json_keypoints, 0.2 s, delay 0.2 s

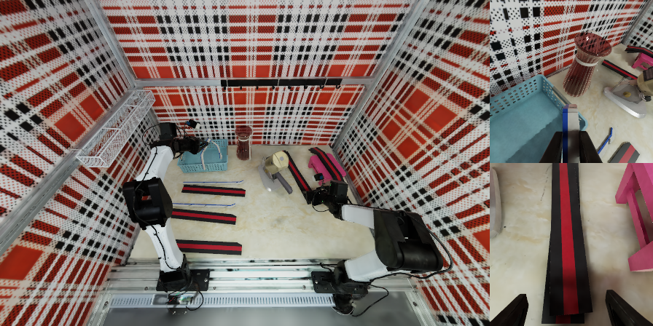R 386 -287 45, 72 21 -66, 28 -96 0, 76. L 549 270 237, 61 -65 -45, -64 -74 21, 15. Camera -43 58 798, 64 1 -77, 1 -100 0
{"right": {"points": [298.7, -311.7, 123.8, 372.3, -240.6, 45.0, 398.8, -332.4, 44.9]}, "left": {"points": [476.3, 348.9, 291.0, 537.8, 257.4, 240.5, 560.2, 283.3, 233.0]}}

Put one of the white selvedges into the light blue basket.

{"right": {"points": [298.6, -311.5, 123.8, 372.4, -240.5, 44.9, 398.8, -332.5, 44.9]}, "left": {"points": [531.7, 340.0, 279.2, 614.2, 262.3, 238.4, 626.2, 278.3, 237.1]}}
